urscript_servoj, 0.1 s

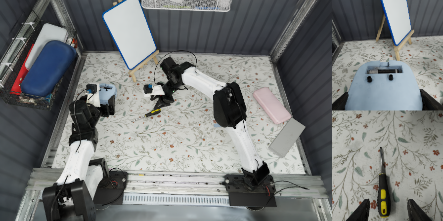R joints 38 139 121 -56 -39 -66, 343 106 79, -24 62 -75, 94 35 -1, 48. L joints 13 47 16 14 18 7, 311 321 172, 95 -9 -28, -10 -99 -1, 88. Camera -169 45 885, 51 0 -86, 3 -100 1
servoj([0.6656, 2.4287, 2.1089, -0.9800, -0.6791, -1.1581]) # right
rq_move(125) # right
servoj([0.2268, 0.8165, 0.2801, 0.2396, 0.3066, 0.1178]) # left
rq_move(14) # left

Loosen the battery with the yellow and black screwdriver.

servoj([0.6846, 2.4760, 2.1628, -1.0021, -0.7296, -1.1858]) # right
rq_move(129) # right
rq_move(126) # left
